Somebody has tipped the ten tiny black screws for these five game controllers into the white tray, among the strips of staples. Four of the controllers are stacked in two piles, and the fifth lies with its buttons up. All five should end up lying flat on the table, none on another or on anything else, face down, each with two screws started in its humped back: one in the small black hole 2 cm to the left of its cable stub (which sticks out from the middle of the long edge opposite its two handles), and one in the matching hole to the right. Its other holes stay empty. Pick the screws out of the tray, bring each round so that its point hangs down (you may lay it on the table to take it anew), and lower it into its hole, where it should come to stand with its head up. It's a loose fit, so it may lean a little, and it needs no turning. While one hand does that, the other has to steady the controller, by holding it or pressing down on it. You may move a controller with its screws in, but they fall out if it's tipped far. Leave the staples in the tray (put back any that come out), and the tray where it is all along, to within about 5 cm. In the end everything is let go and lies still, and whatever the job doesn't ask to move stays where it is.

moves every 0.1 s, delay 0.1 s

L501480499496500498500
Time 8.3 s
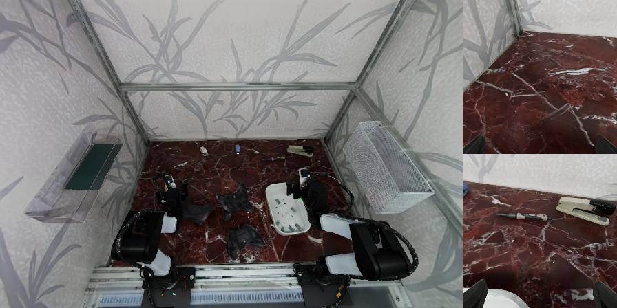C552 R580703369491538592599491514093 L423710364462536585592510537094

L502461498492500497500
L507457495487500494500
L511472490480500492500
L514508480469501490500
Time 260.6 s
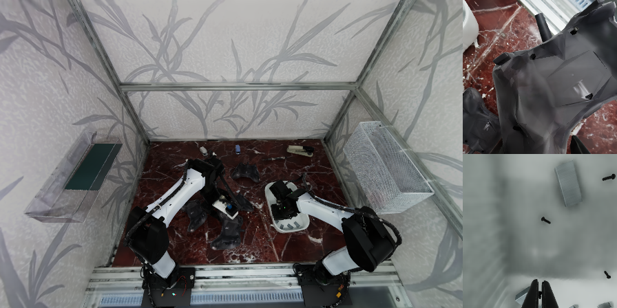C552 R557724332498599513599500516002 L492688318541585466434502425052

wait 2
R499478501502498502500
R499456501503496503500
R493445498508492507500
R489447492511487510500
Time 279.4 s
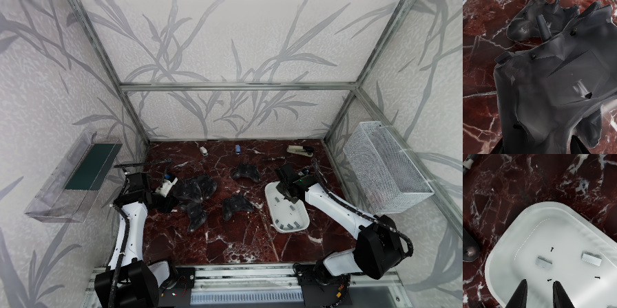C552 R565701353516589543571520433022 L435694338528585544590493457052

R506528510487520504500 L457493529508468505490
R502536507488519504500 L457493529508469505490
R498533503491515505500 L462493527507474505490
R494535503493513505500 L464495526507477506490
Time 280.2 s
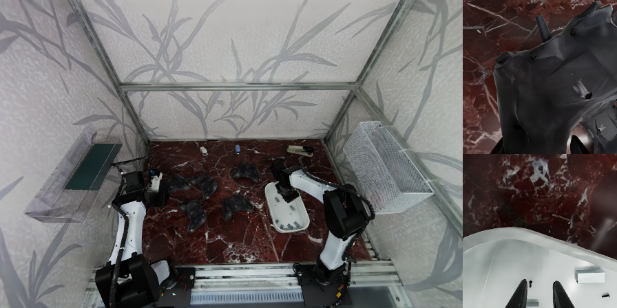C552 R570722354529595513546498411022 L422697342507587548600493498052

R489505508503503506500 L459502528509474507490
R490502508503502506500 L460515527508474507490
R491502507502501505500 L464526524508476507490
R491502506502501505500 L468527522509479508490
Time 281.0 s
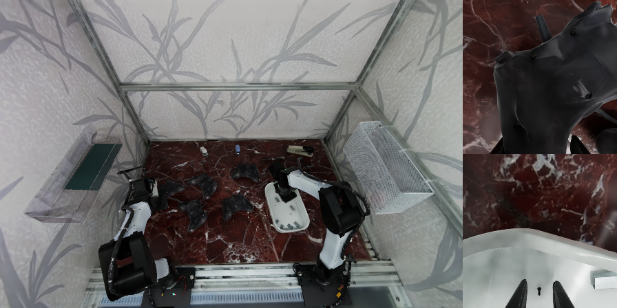C552 R568725356525596513542502409022 L415717343494590543596494527051

R498501501 L478506527514492510490
L480501527513493510490
L481499525513494509490
L482496523511495508490
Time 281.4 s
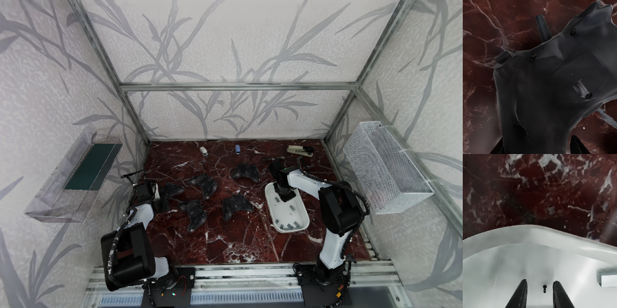C552 R567725357524596514542503409022 L413723344491589545595494530051

L483498519510495508490
L484500516508495507490
L485501515508495507490
L485503513507495507490
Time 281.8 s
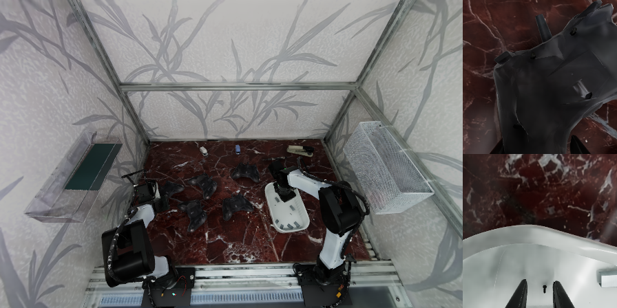C552 R567725357524596514542503409022 L413724346490587548595494530051

L486505511506495507490
L486505509505495506490
L486503508504495506490
L487502506503495506490
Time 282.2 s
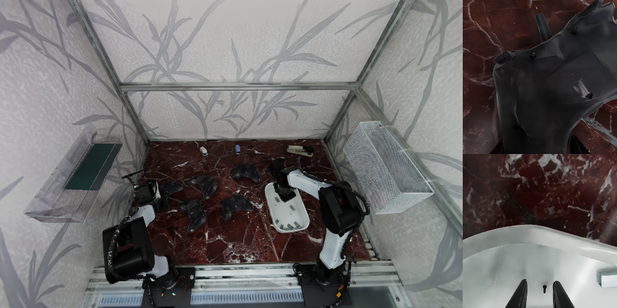C552 R567725357524596514542503409022 L412725348489585551595494529051

L488502505502495506490
L488502505502495506490
L488502505502495506490
L489502504502495505490
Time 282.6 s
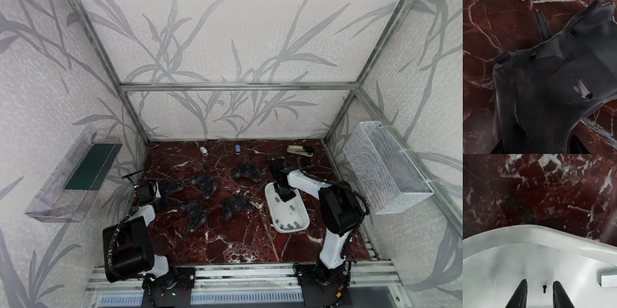C552 R567725357524596514542503409022 L412726349488585552595495530051

L491501502502496504490
L493500501501497502490
L496499500
L497499500
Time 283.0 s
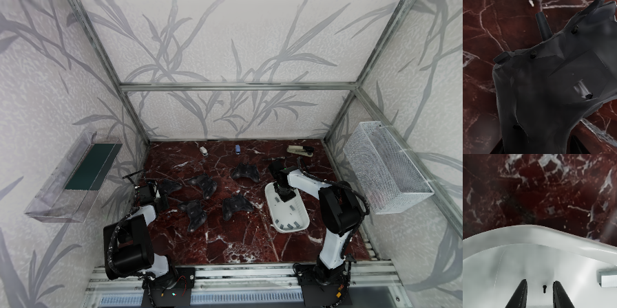C552 R567725357524596514542503409022 L410726349484584553595498532051

hold
hold
hold
R501485498500498500500 L500500501
R501470496499495500500 L501500501
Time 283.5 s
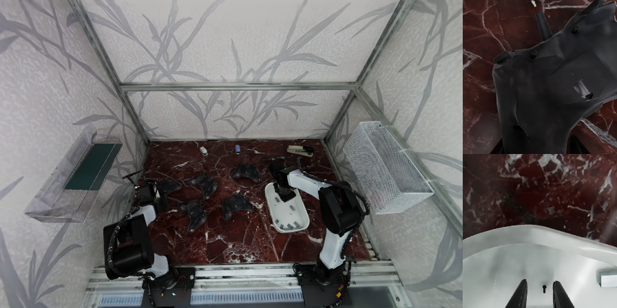C552 R568725356524596513543502410022 L409726349483584552594498533051

R501458496499493501500 L501501502
R501456490501487503500 L500501502
R502461482501481505500
R504475471498476506500 L500501501500500500522
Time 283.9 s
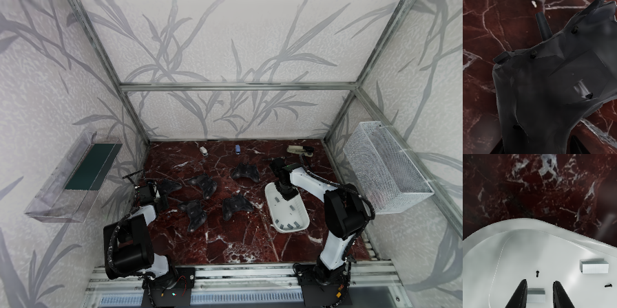C552 R568717355523596514550500414022 L409726349483583552594498533051

R505487466495474506500 L501501501500501500522
R504495467495472506500 L501501501500501500520
R502497470496472507500 L501499502
R500501472497471508500 L501484502
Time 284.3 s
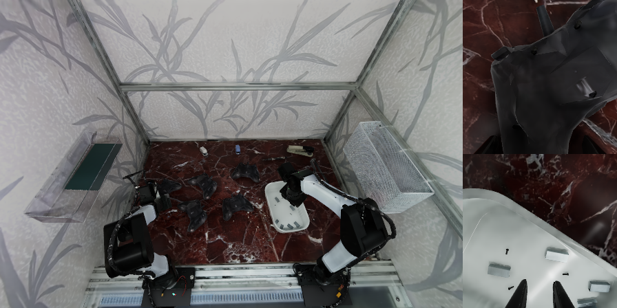C552 R572714344517598513569497428022 L409727349483584552594498534072

R499504475498471509500 L500471502
R497518484500476508500 L500463503
R494530494501481508500 L500458504
R492536502503485507500 L501464501
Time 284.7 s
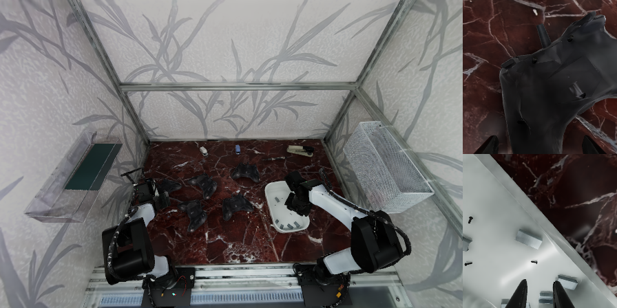C552 R575718334511599509585495448022 L409721350483583552594498534072

R491524508504490507500 L509466495499503500500
R491512511505494506500 L517462493498506500500
R491501514506497506500 L519463494498506500500
R493499511505499505500 L529473492498508500500
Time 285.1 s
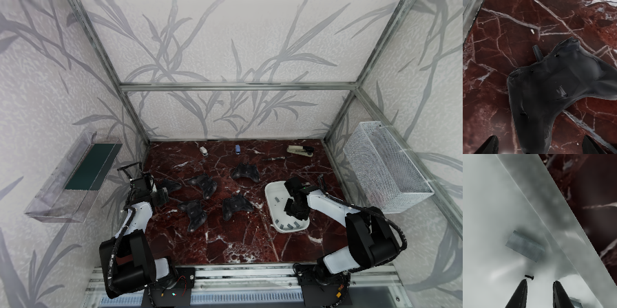C552 R574726333508599509590497457022 L411711350484583553595498532072

R494499507504500504500 L537486488498508500500
R495499505503500504500 L542495485497508500500
R496499504502500503500 L543497484497506500500
R497499502 L542500483497505500500
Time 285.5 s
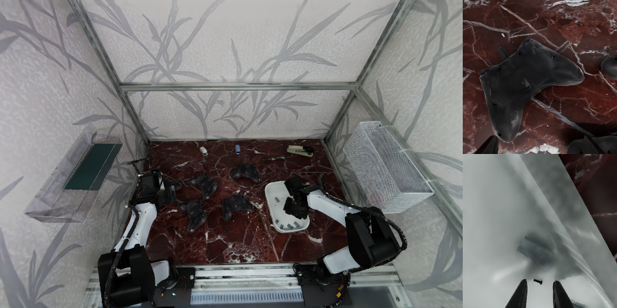C552 R573726335505599511590500457022 L423705349489583554598499521072

R498499501 L540501483497504500500
L539501483498504500500
L538500484498503500500
L536500485498503501500
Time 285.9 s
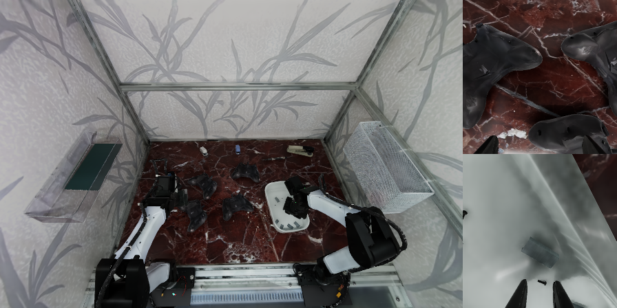C552 R573726335504599512590502457022 L438705346494585553599499512072

L536500485498503501505
L536499485499502501505
L535498487499502501500
L535497488500502501500
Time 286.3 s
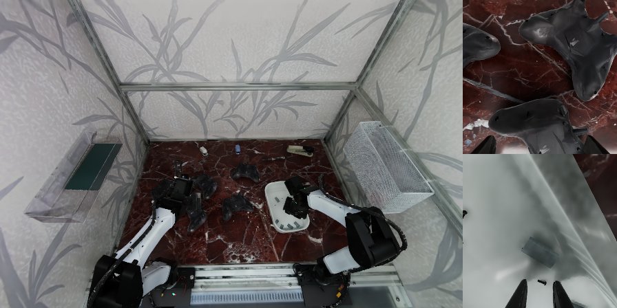C552 R573726335504599512590502457022 L452706342498586551600500504076

L535497490500502501500
L536495492500502501500
L537494493500502501500
L537494493500502501500
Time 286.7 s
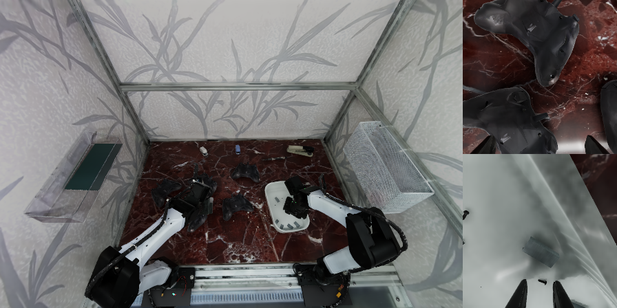C552 R573726335503599512590502457022 L466706339501587550600500497076

L536495493500502501500
L536496492500503501500
L534496493500503501500
L531496493500502501500
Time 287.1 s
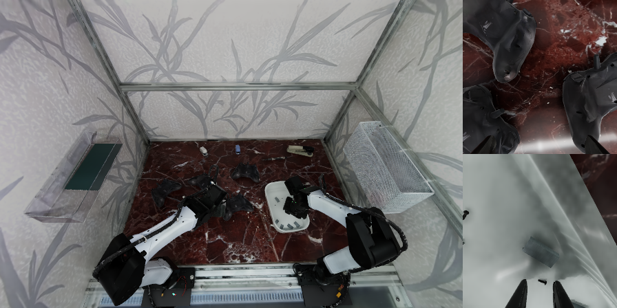C552 R573726335503599512590502457022 L479706336505587549599500490076

L522496495500501501500
L516499496500501501500
L512502497500502502500
L511504498500503502500
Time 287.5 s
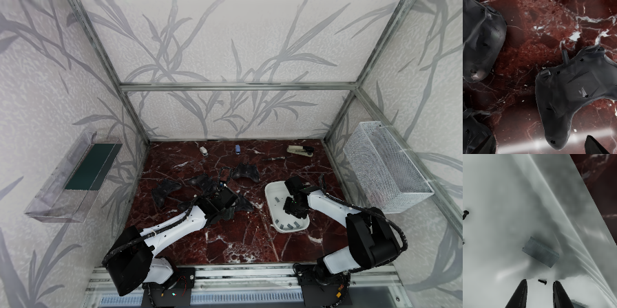C552 R573726335503599512590502457022 L488707335507588548599500486076

L511502499501503501500
L511500500502503500500
L511498501502503500500
L511499501501503500500
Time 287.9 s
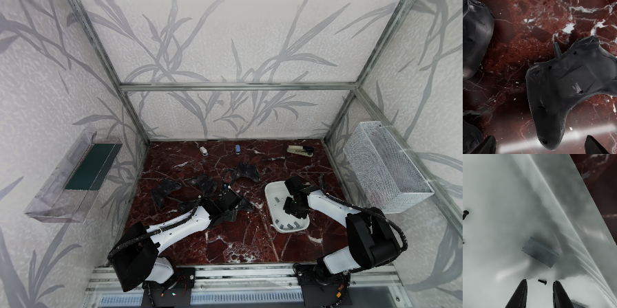C552 R573726335503599512590502457022 L491709333507588546599501483076

L510500501
L510499501501503500500
L508497501
L506496501
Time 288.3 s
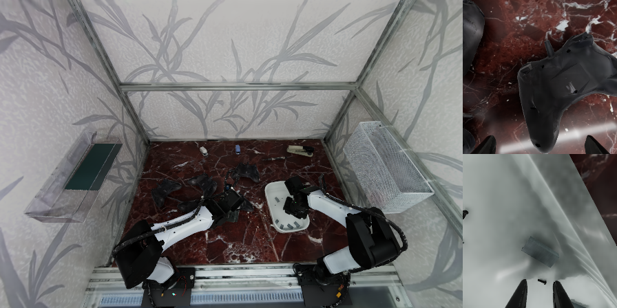C552 R573726335504599512590502457022 L493711333508589546598501481076

L505495501
L505495501
L504495501
L504495501
L503496501
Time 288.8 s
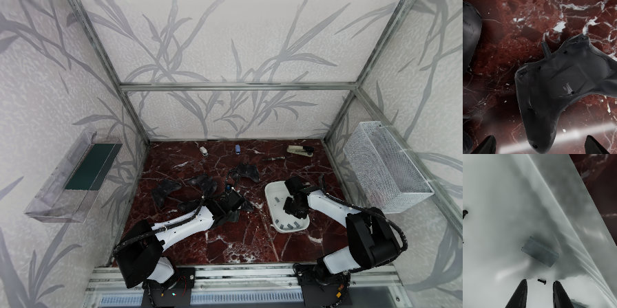C552 R573726335504599512590502457022 L494710333509588546598501481076

hold
hold
hold
L498501499
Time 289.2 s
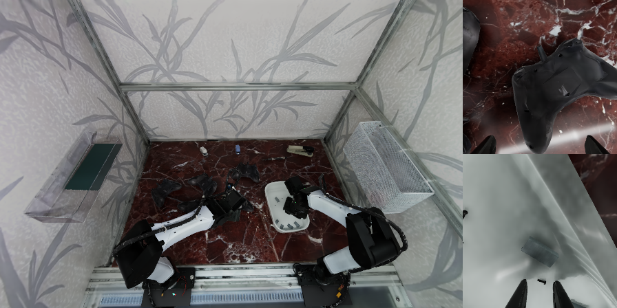C552 R573726335504599512590502457022 L495709334509588547598500480076

L498501499
L498501499
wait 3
R500501500500500500494 L498516500501500500500
R500503499499500500494 L498531501502501499500
R500503499 L498531501
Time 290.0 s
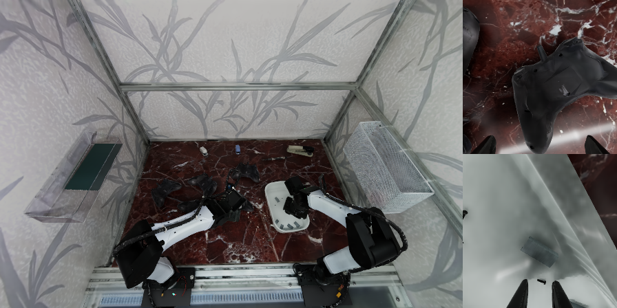C552 R573726335504599512590502457018 L494711334509588547598501480076

R500504500 L499533502
R500505500498500499500 L504528506503500496500
R500506500 L505525506503499496500
R500507500 L503521505502499497500
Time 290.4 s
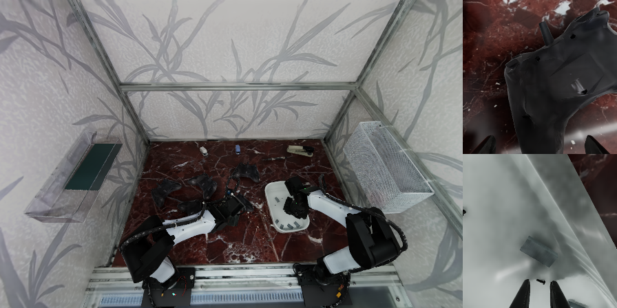C552 R573726335504599512590502457017 L493722333508588546598502478076

R500508500497500499500 L503510505502499497494
R500508501497500499500 L503503505502499496494
R500507501497500499500 L501502503502499498500
R499505502 L499503501
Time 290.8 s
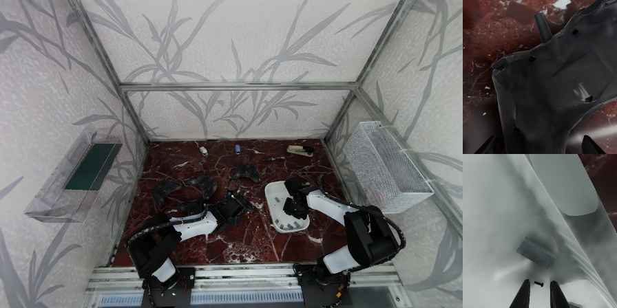C552 R573727334505599510590500457017 L494725334510587547598501478071

R498504503 L497504500
R498504503 L497504500
R498504503498500500484 L497504500500499499460
R498503502499500501484 L499502501500499499460
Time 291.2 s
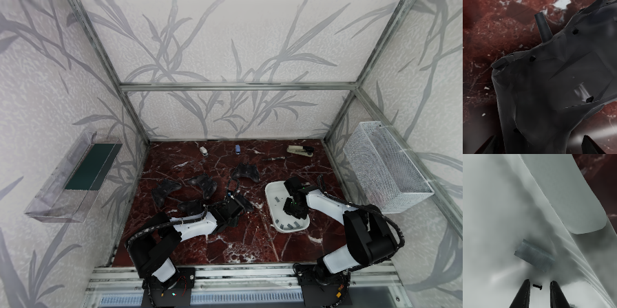C552 R574727335506599510590499457012 L494725334510587548598500478062

R497503500499499502494 L499501501500500499460
R497503498499499502494 L500501500500500500460
R497503498498499502494 L500501500499500500460
R498503498
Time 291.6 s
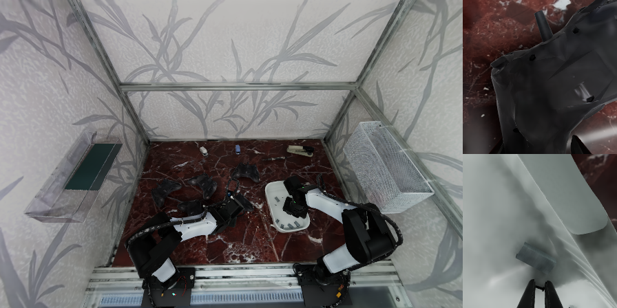C552 R574728335507599510590498456007 L494726334511587548598500478052

R498502498
R498502497
R498497497 L499486500
R498492497 L500470500499501500490
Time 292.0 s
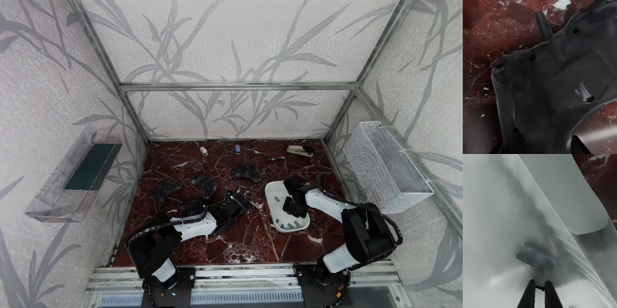C552 R574728336507599510590498456007 L494726334511587548598500478052

R498488497 L500456500500502500490
R499488498 L502458501501502498490
R500488498500495500494 L505450504503503496490
R501488499501491499494 L505446504503503496490
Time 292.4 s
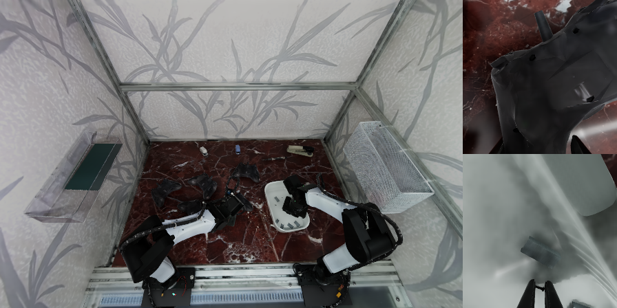C552 R572727335504600508590500457007 L493719333508589545597502477052

R501488500502487499494 L505440504503503496490
R501488501502489500494 L506448504504502496490
R501488502502485500494 L505448503504506496490
R500489502503482500494 L502449500502510497490
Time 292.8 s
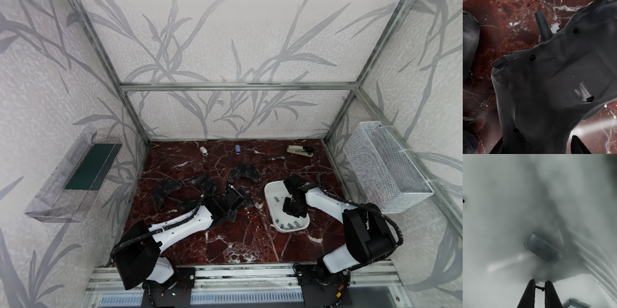C552 R572726335503600507594499466007 L494708333510588546597502475052

R501489502503483499494 L502451499502510497490
R501489502503480499494 L504453499504516495490
R501489502504477499494 L505461497504521494490
R501490502504474500494 L504468494504526495490
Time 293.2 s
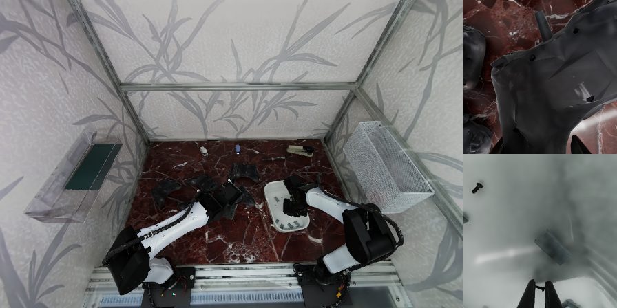C552 R571726334501600506599500483007 L493699333514589543594502466052

R502490501504472500494 L506471494504528494490
R502492500503471499494 L508473493504530494490
R502492500504471499494 L509476492504531494490
R501492501504471499494 L509478491504532494490
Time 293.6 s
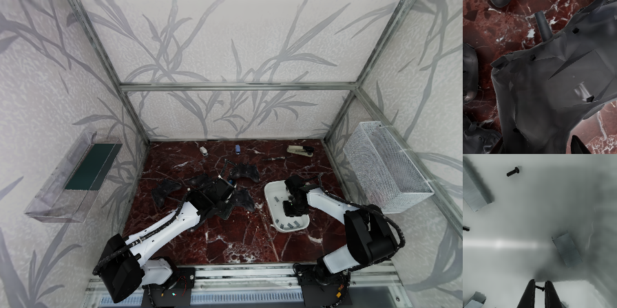C552 R571726334498600506600501510007 L492695331524589538583501445052

R502492501504471500494 L509479491504533493490
R501492503504471500494 L509479491505533493490
R501492503505470500494 L510479490505533492490
R500492502505470500494 L511478489505533492490
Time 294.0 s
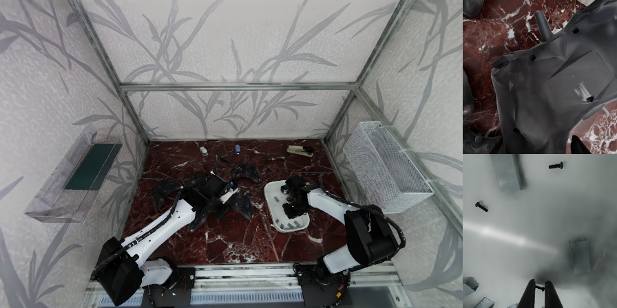C552 R571726334496600505593501537007 L491695330533590529566500425052

R501492502504470500494 L511477489505533491490
R501493502504471500494 L512476489505533491490
R501493502504471500494 L513476490505534491490
R500494502504470500494 L514476490504534490490
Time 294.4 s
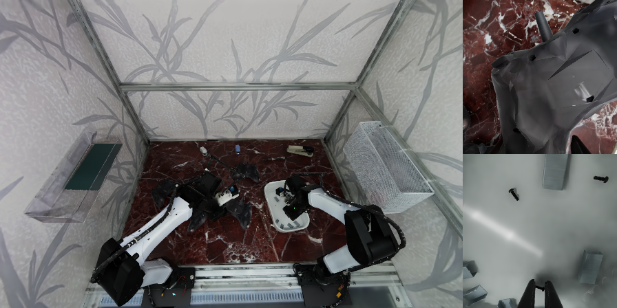C552 R570726334494600504579502562007 L490694327540590518543499410052

R500495502504470500494 L513479490503534491490
R501498502503476500494 L512481489502530491490
R501501502503481500494 L512481489502527491490
R502504502503485500494 L511481489502525491490
